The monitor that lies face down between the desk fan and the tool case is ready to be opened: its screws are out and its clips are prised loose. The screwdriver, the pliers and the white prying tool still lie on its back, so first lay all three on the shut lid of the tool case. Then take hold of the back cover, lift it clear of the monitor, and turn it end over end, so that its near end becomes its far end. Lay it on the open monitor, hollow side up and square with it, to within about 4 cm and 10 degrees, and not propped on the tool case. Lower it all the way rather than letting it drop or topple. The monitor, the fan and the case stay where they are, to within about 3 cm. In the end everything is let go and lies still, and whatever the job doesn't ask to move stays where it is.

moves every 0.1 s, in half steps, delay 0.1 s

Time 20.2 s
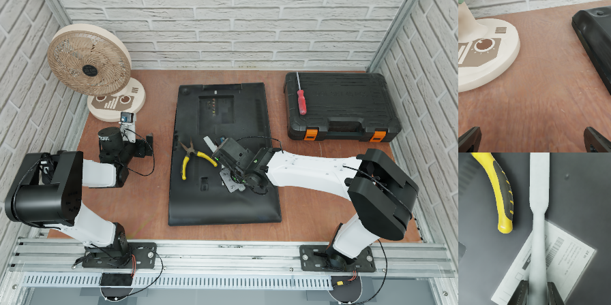C559 R501690342476588541584498554015 L420693380503548588599510492089

R555346519503518504490
R599378539502530501490
R646436561498544495490
R659468572496548494490
R653476578499548497490
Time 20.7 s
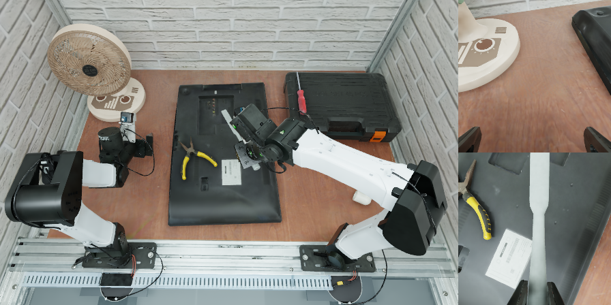C559 R515668351482587546592498539015 L420693380503548588599510492089

R646478579500546500490
R642476579502544501490
R636474581504544502490
R631472587505542503490
R628474592506542501490
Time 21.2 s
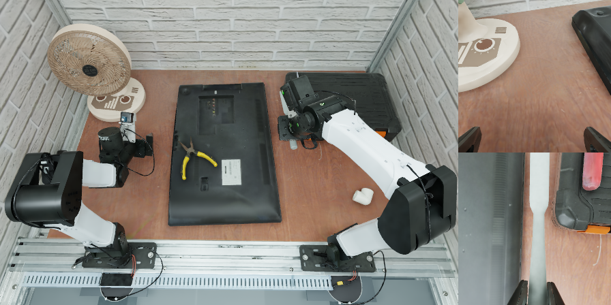C559 R548668367501588547600497503015 L420693380503548588599510492089

R629478595504542500490
R631476596506542501490
R634474598506544501490
R635474596506546501490
R634476593504546500490
